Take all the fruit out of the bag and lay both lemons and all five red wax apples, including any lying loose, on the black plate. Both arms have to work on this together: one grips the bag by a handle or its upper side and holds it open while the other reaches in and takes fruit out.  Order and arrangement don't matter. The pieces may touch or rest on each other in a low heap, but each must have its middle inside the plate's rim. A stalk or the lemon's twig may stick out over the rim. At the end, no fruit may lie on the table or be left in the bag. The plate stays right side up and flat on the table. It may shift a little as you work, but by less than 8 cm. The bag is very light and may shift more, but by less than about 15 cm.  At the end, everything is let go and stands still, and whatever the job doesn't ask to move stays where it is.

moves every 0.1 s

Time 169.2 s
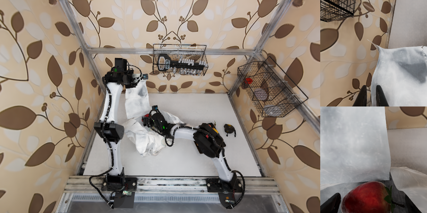C550 R481696389446540574584534543090 L465637420528565571513571431012

R498505495 L489509495496497502490
R501503492501497497500 L489509495496497502490
R504500488503496495500 L489507494496496502490
R507498486504495493500 L489507494496496502490
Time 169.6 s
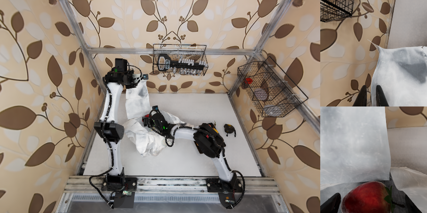C550 R481696389447541574584534542090 L466638421529565571513570430012

R508496484506494492500 L488505494496496503490
R508494484507494491500 L485504496497496504490
R506493483508493490500 L483503497498496505490
R503495485507493490500 L481505499499496506490
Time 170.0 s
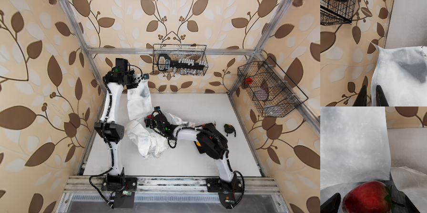C550 R486695386448541575585531542090 L468637419532565569516568428012

R499497487506492491500 L479507501499496508490
R496498488506492492500 L478507502500496509490
R496497489506492492500 L477506502500495509490
R496497489506492492500 L477507502500495509490
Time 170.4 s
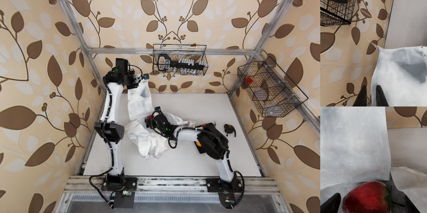C550 R486695386448541575585531542090 L469638419533566568516567428012

R496497489506492492500 L477506502500495509490
R496497489506492492500 L477506502500495509490
R495496489506492492500 L477505502500495509490
R495496489506492492500 L477505502500495509490
R495496489506492492500 L477505502500495509490
R495496489506492492500 L477504502500495509490
R495496489506492492500 L477505502500495509490
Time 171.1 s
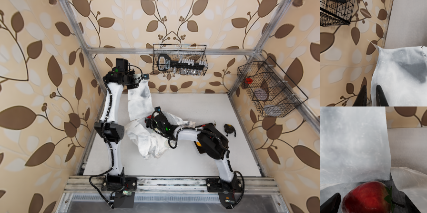C550 R486695386448541575585531542090 L469638419533566568516567427012

R495496489506492492500 L477505502500495509490
R495497489506492492500 L477506502500495509490
R495497489506492492500 L477506503500495509490
R495497489507492491500 L479506503500495509490
R495497489508491490500 L481506504500495509490
R495497490508491489500 L482505504500495509490
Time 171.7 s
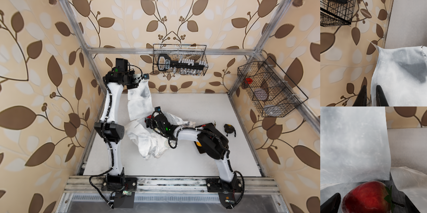C550 R486695386448541575585531542090 L469637418533565568516567428012

R495497490509490488500 L483506505500495509490
R496498489509490487500 L485508506500495509490
R495500488508489486500 L486510507499495509490
R495501487508489485500 L487511507499495509490
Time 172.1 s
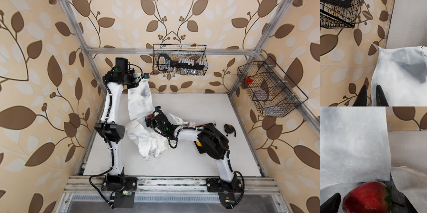C550 R487694387449539576586530542090 L470636419533564569516568429012

R494501487509488484500 L488512507498495509490
R493502485509487484500 L485513506498494509490
R493503485509487483500 L484514505497494509490
R492504484509487482500 L482515505497493509490
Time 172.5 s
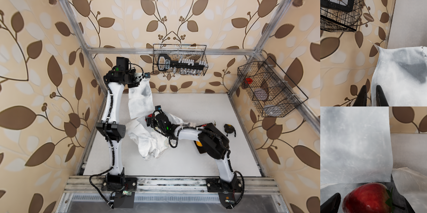C550 R487693388449538577586529543090 L471635419534563569515569429012

R492504484510487482500 L482515504497493509490
R493505484510487481500 L482516504497493509490
R493506484510487480500 L481516505497493509490
R494505484510487480500 L481515504497493509490
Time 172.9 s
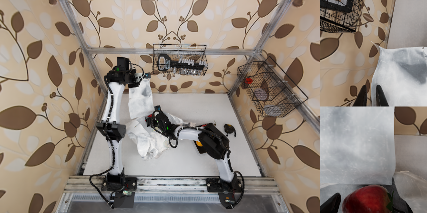C550 R487692388448538576585526545090 L471635419534564569515569429012

R494505485510487480500 L480514504497493509490
R494505484510487479500 L480514504497493509490
R493505484511486479500 L480514503497493509490
R493507483510486478500 L480516504497493510490
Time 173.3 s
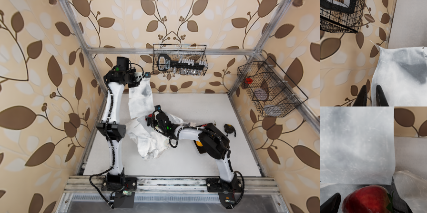C550 R487692388448537577586525545090 L471634419534563570516569430012

R492508483511485477500 L480518504496493510490
R492508482511485477500 L480518504496493510490
R492507482511484476500 L480518504496494510490
R492508482512484475500 L480519504496494510490
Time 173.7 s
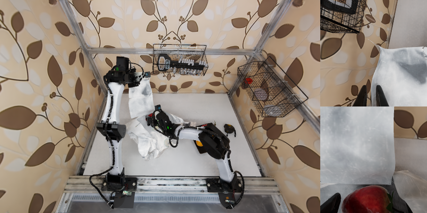C550 R488691389448537577586524546090 L471634419534562570516570430012

R491509481512484474500 L480520504496494510490
R491510480512483474500 L480522504495494511490
R490510480512483473500 L480521503495494511490
R489509479513482473500 L479520502495494511490
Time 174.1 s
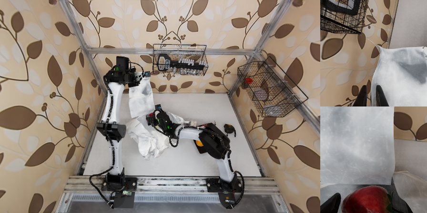C550 R489690390449536578586522546090 L471633420535561571517570431012

R489510479513482472500 L479522503495494511490
R489511478513482471500 L479524503495494511490
R488512478513481470500 L480524503494494511490
R487511477514481470500 L479523502494494512490
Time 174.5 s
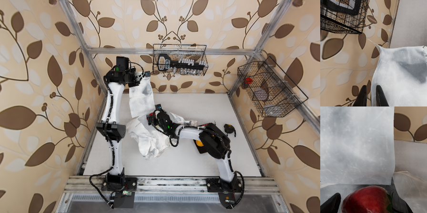C550 R489690390450536579587520546090 L471633420535561571518570431012

R486510477514480470500 L479522501494494512490
R486512476513479469500 L479525502494494512490
R485514475513479468500 L479528503493494512490
R484514474513478468500 L480528502493494512490
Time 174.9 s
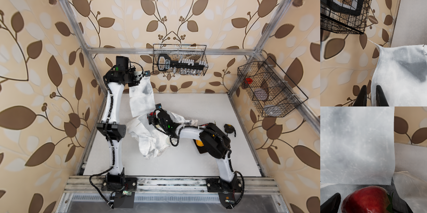C550 R490690392451535580587517546090 L471632420535560572518571432012

R482513473513478468500 L480526501494494512490
R481513472513477468500 L480526501494495512490
R480512471513477468500 L480525501494495512490
R479511471513476469500 L481523500494495512490
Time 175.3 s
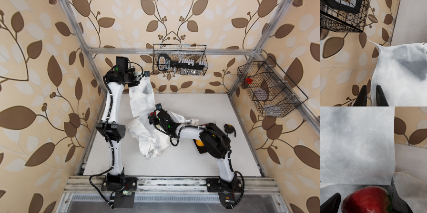C550 R492690392453536581588513545090 L471633420534561572518570431012

R478511470513476469500 L482523500494495512490
R478510470512476470500 L482523500494495512490
R477510469512475470500 L483523500494495512490
R476511469512475470500 L483523500494495512490
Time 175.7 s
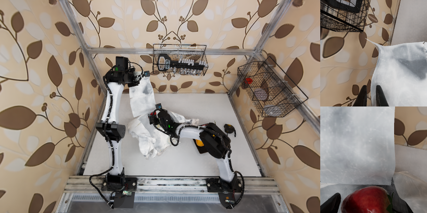C550 R492690393454535581588512545090 L470633420534561572518570431011

R476511469511475471500 L483523500494495512490
R476511468511475471500 L483523500494495512490
R476511468511475471500 L483523500494495512490
R475511468511475471500 L483523500494495512490
R475511468511475471500 L483523500494495512490
R475511468511475471500 L483523500494495512490
R475511468511475471500 L483523500494495512490
R475511468511475471500 L483523500494495512490
R475511468511475471500 L483523500494495512490
R475511468511475472500 L483523500494495512490
R475511468511475472500 L483523500494495512490
R475511467511475472500 L483523500494495512490
R475511467511475472500 L483523500494495512490
R475511467511475472500 L483523500494495512490
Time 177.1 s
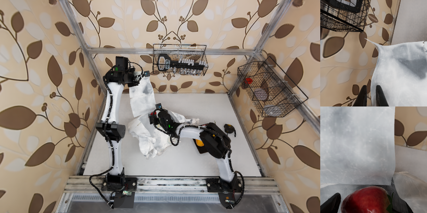C550 R492690393454535582589511545090 L470633420534561572518570431011

R500500500500500500500 L500500500500500500490
hold
R498501498
R495501496501496497500 L497504499
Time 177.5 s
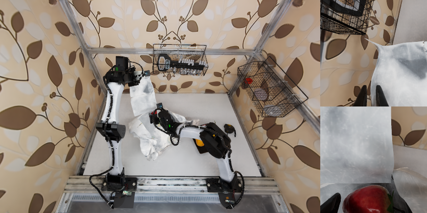C550 R494690394456535583590513542090 L471632421536559572518572433011

R494501495501495496500 L496505498
R494501495501495496500 L496505498498499501490
R494501495501495496500 L496505498498499501490
R494501495501495496492 L496505498498499501490
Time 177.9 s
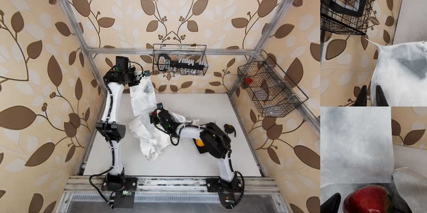C550 R494690394456535583590513542089 L471632421536559572518571432011

R494501495502495496492 L496505498498498502490
R494500495502496497494 L495504498498498502490
R495500496502497497500 L495503498
R495500496501497497500 L495503497
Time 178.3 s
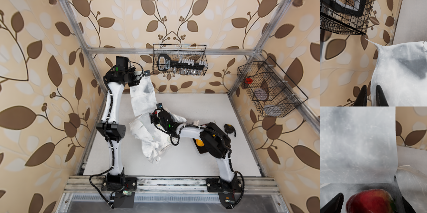C550 R493690394455535582589512543082 L471632421536559572519571432011

R496501496501497497500 L495504498498499502490
R496502496501497497492 L496506499498499502490
R496502496500497497492 L496505499498499502490
R498503497500499498495 L496505499
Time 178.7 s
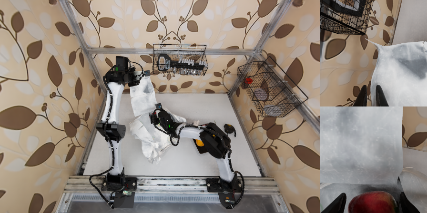C550 R492689393453534581588511546074 L471632420536559572519571432011

R501503499 L496504499
R502503499 L497505500
R502503499 L497505500
R502503500500500498492 L497505500
R502503500500500498492 L497504500
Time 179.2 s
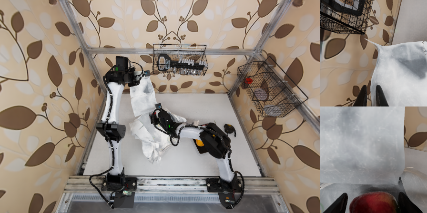C550 R492689393453535581588511546070 L471632420536560572519571432011

R502502500500501498495 L497504500
R502502501 L497503500
R502502500 L497503500
R502502500 L497503500
R502502500500500499489 L497503500
R502502500 L497503500
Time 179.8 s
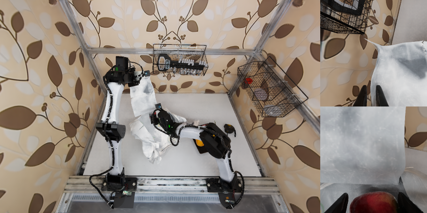C550 R492689393453535581588511546069 L471632420535560572519571432011

R502502500 L497503500
R501502500 L498502500
R501502500 L498502500
L498502500
L498502500
L498501500
L498502500
L498501500
L498501500
L498501500
L498501500
L498501500
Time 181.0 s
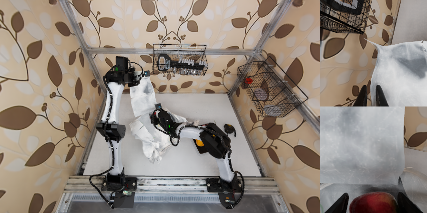C550 R492689393453535581588510546068 L471632420535560572519570432011

L498501500
L498502500
L498501500
L498502501
L498501501
L499501501
R501501500499501499514 L498501501
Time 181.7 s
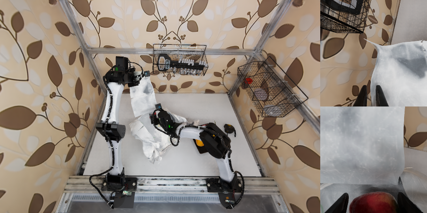C550 R492690393453535581588511546069 L471633420535561571518570431011

hold
hold
R499499499500500499489
R499499499500500499489
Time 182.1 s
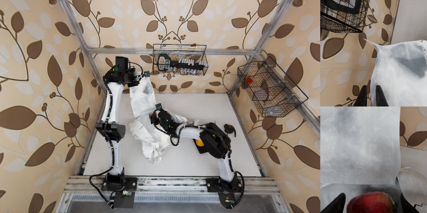C550 R492690393453535581588511546074 L471633420535561571517570431011

R499499500500500499493
hold
hold
hold
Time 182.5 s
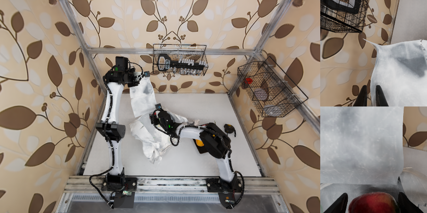C550 R492690393453535581588510547070 L471633420535561571517570431011

R500499500500501500510
R500499501500501500510
R500499500500500500506 L500499502
R498499500 L501499502
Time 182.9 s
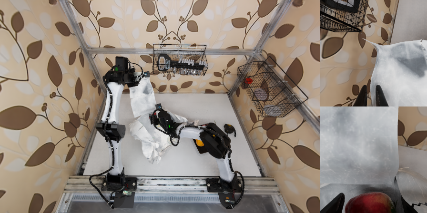C550 R492690393454536581588510546079 L470633420534561571517570431011

L501498502
R498499500 L501499502
R498498500500500501513 L501498502
R498498500501500501513 L501498501
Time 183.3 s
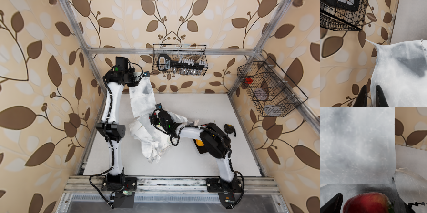C550 R493690393455536582589510545084 L470633420534562571517570431011

R498498500501499501508 L502498501
R496498499 L503498501
R496497499 L503497500
R496497499 L503497500
R496497499 L503497500
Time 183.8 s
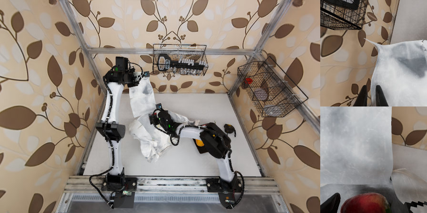C550 R493690393456537582589509544091 L470634420533562571518570431011

R496497499 L503496500
R496497499 L503496500
R496497499 L503496500
R496497499 L503496500
R496497499 L503496500
R496497499 L504496500
R496497499 L504496500
R496497499 L504496500
R496497498 L504496500
R496497499 L504496500
R496497498 L504496500
R496497498 L504496500
R496497498 L504496500
R496497499 L504496500
R496498498 L504496500
R496497498 L504496500
R496497498501499502488 L504496500
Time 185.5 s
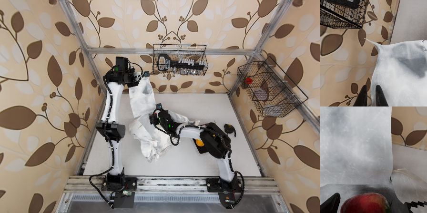C550 R493690393455536582589509545089 L469634420533562571519569431011

R496498498501499502488 L504496500
R497498499500499502493 L504496500502502500490
R498498500 L504495500502503501490
R498498500 L504496500502503501490
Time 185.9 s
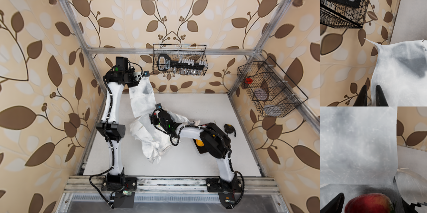C550 R493690393455536582589509545080 L469634420533562571520569431011

R498499500 L504496500502503501490
R498499499500500502492 L504497500502503500490
R498499500500500502492 L504497500502503500490
R499499500500500502495 L504497500502503501490
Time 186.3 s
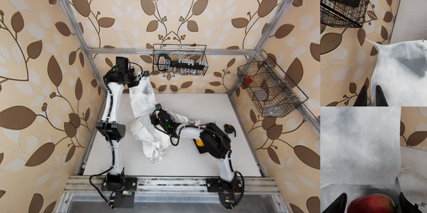C550 R492690393454536581588508546073 L469635421533562571521568430011

R499498501 L504494499503504501490
R499498501 L504494499503504501490
R500498501 L504494499503504501490
R499495498 L503490496503504501490
R498492496 L501487493503504501490
R497489493 L500484491503504501490
R498489491 L500485490503504501490
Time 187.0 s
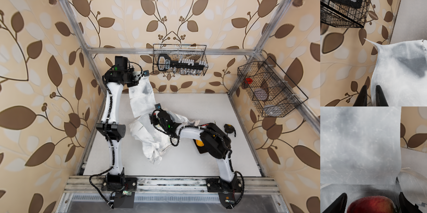C550 R491688392453535581588508547072 L469632419532562572521569431011

R498490490 L499486490502504500490
R499491489 L499488491502504500490
R499490489 L498486490502504500490
R500490489 L499486490502505500490
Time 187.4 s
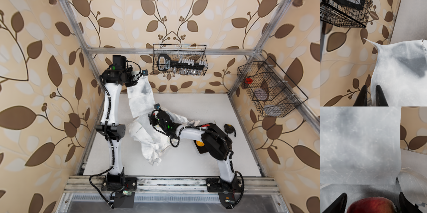C550 R490685390453534581588508547072 L467629416531562572521570431011

R500491489497502501500 L499487491501505500490
R501491489497502501500 L499488492501505500490
R501491490497502500500 L501490495501505500490
R501489490498502501500 L502491497502505500490
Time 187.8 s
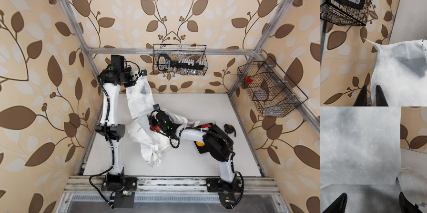C550 R489684387453535581588509548072 L466628414531562572521569431011

R502490493 L503490498502505500490
R502490495 L503489499503505500490
R502490496 L503489499503505500490
R502490496 L503489499503505500490
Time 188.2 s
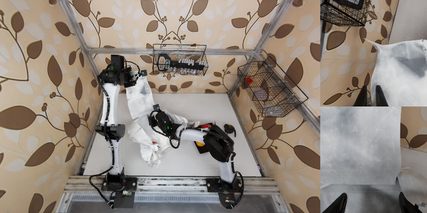C550 R489684387453536581588509547072 L466628414531563571521569430011

R502490497 L503489499503505500490
R502490497 L502489499503504500490
R501490497 L503489499503504500490
R501490497 L503489499503504500490
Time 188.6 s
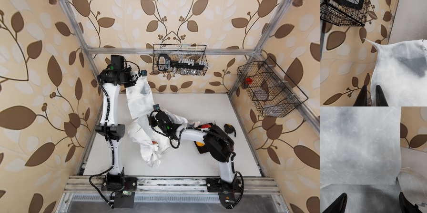C550 R489684386453536581588509547072 L466628414532563571521569430011

R501490497 L502489499503504500490
R502490497 L502489500503504500490
R501490497 L503489500503504500490
R501490497 L503489500503504500490
R501490497 L503489500503504500490
R501490498 L502489500503504500490
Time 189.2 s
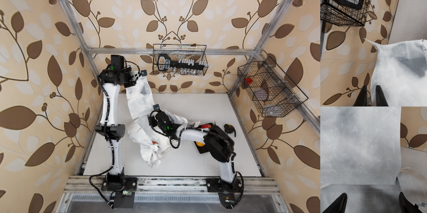C550 R489684386453536581588509547072 L466628414532563571521569430011

R501491498 L502489500503504500490
R501490498 L502489500503504500490
R501491498501502502492 L503489500505504500490
R501491498501502502492 L503489500505504500490
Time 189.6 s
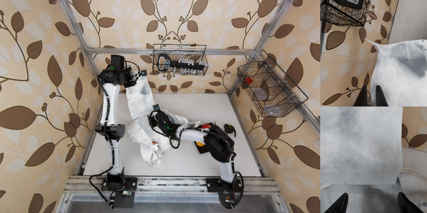C550 R489684386453537581588509547069 L467628414532563571521568430011

R502491499501502502495 L503489500505504500490
R502491499 L503489500505504500490
R502491499 L503489500505504500490
R502491499 L503489500505504500490
R502491500500502502488 L503489500505504500490
R502491499 L503489500505504500490
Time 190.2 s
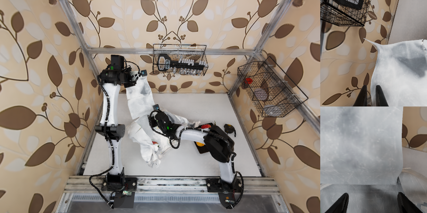C550 R489684386454536581588508547067 L466628414532563571521568430011

R502491500 L503489500505504500490
R501491499 L503489500505504500490
R501491500 L503489500505504500490
R501491500 L503489500505504500490
R501492500 L503489500505504500490
R501492500 L503489500505504500490
R501491500 L503489500505504500490
R501491500 L503489500505504500490
R501491500 L503489500505504500490
R501491499 L503489500505504500490
R501491499 L503489500505504500490
R501492500 L503489500505504500490
R501492500 L503489500505504500490
R501492500 L503489500505504500490
R501492500 L503489500505504500490
R501492500 L503489500505504500490
R501491500 L503489500505504500490
R501491500 L503489500505504500490
R502493500500502503514 L502490500505504500490
R503495500500502504505 L501492499505504500490
